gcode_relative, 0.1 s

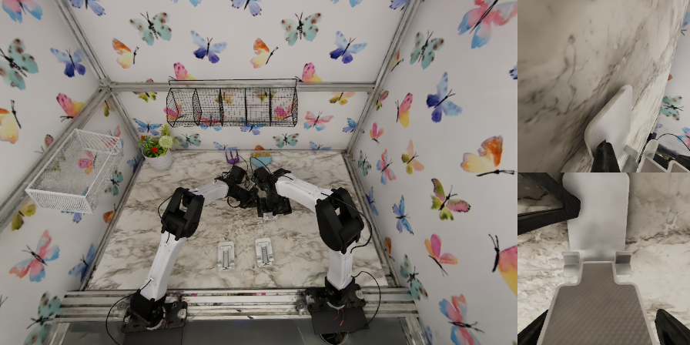R 309 -128 81, 7 -4 -100, 1 -100 5, 86. L 395 -90 19, -16 -79 -59, -9 -58 81, 0. Camera -127 -23 875, 64 -6 -77, -9 -100 0

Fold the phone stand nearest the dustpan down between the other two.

T1 G91 G1 X-1.0 Y0.5 Z0.8 A0.2 B-4.1 C0.3 S86.2
T2 G91 G1 X0.0 Y0.0 Z0.0 A-0.2 B-0.1 C0.0 S0.0
